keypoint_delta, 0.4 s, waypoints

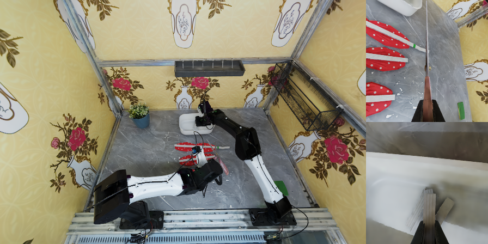R 95 810 698, -30 82 49, 95 21 22, 12. L 131 680 336, 45 52 73, 75 -67 2, 9. Camera 851, -1 75 66, 100 2 0

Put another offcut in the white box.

R497502502511502504489497499 L502498501492506500505494500
